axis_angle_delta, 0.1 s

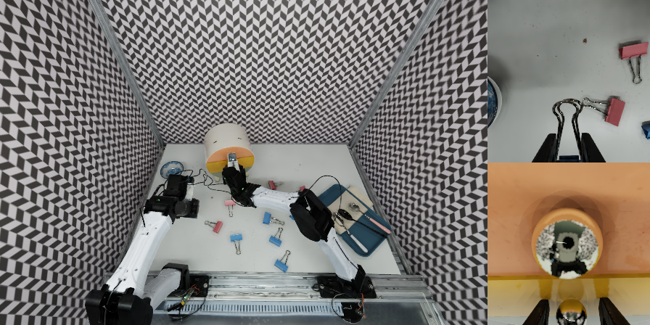R 468 133 141, 93 19 -30, 20 -98 -1, 43. L 246 282 158, 42 -4 -91, -9 -100 0, 20. Camera -103 64 880, 63 1 -78, 1 -100 -1

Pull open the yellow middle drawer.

right position: 0.2 0.1 -0.4; rotation: -1.00 0.04 0.06 1.0; gripper: 0.8
left position: 0.0 0.0 0.0; rotation: 0.38 -0.71 0.60 0.1; gripper: 0.5
